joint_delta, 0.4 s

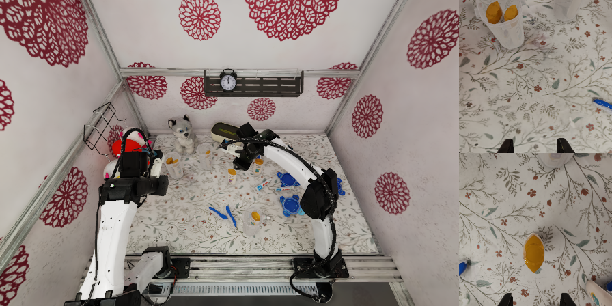R joints 35 121 117 -65 -10 -24, 379 12 185, 21 36 -91, 89 -46 3, 31. L joints 3 57 67 -66 7 9, 240 302 261, 57 -8 -82, -14 -99 0, 31. Camera -130 53 879, 64 0 -77, 0 -100 0

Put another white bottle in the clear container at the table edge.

R495508504495487501499 L500500500500500500499
